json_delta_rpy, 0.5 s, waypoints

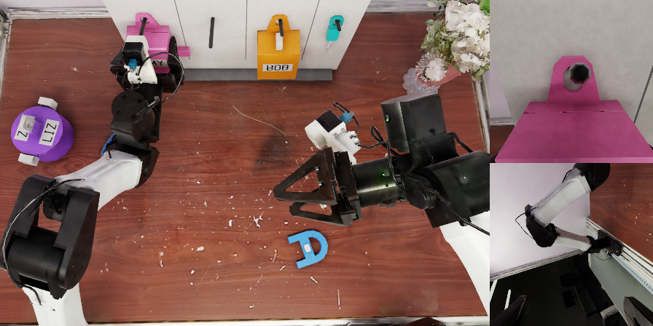R 242 -69 313, -13 95 -30, -14 -31 -94, 90. L 579 172 155, 100 -4 2, -4 -100 1, 80. Camera 159 2 859, 24 -1 -97, -2 -100 1

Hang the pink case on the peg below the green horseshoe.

{"right": {"position": {"x": 0.0, "y": 0.1, "z": 0.0}, "rotation": {"roll": 0.1, "pitch": 0.0, "yaw": 0.0}, "grip": 0.94}, "left": {"position": {"x": 0.2, "y": -0.1, "z": -5.7}, "rotation": {"roll": 0.5, "pitch": 0.6, "yaw": 0.0}, "grip": 1.00}}
